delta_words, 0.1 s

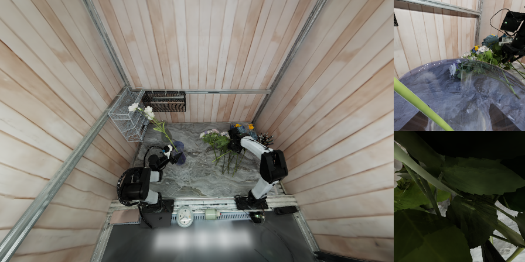R 304 809 482, 16 96 25, 85 0 -53, 47. L -134 728 426, 73 1 68, 68 -2 -73, 70. Camera 897, 0 77 64, 100 -1 0

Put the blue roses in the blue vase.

R down 2 ccw 1 open 1 L right 0 tipaway 0 close 41
